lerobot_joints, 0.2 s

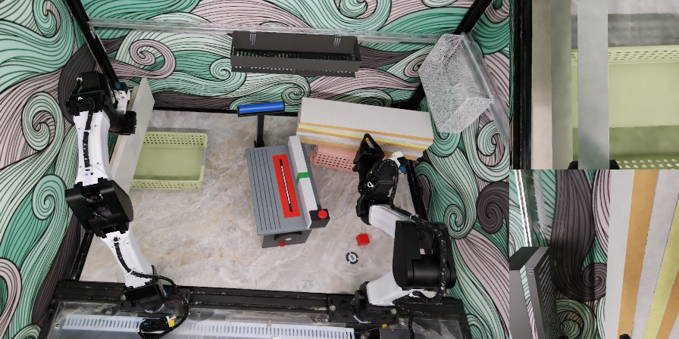R joints 1 93 38 53 5 90, 463 -310 231, 100 -6 -1, -1 0 -100, 29. L joints 18 116 123 -72 8 15, 458 425 244, 44 1 -90, 1 -100 0, 15. Camera -122 28 1000, 51 0 -86, 4 -100 2
{"right_j1.pos": 0.9, "right_j2.pos": 92.7, "right_j3.pos": 38.2, "right_j4.pos": 53.0, "right_j5.pos": 4.6, "right_j6.pos": 90.2, "right_grip.pos": 31, "left_j1.pos": 18.4, "left_j2.pos": 115.6, "left_j3.pos": 122.8, "left_j4.pos": -71.9, "left_j5.pos": 7.6, "left_j6.pos": 15.2, "left_grip.pos": 16}

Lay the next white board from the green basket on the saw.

{"right_j1.pos": 0.9, "right_j2.pos": 92.7, "right_j3.pos": 38.2, "right_j4.pos": 53.0, "right_j5.pos": 4.6, "right_j6.pos": 90.2, "right_grip.pos": 32, "left_j1.pos": 18.4, "left_j2.pos": 115.4, "left_j3.pos": 123.0, "left_j4.pos": -71.0, "left_j5.pos": 8.0, "left_j6.pos": 15.1, "left_grip.pos": 0}
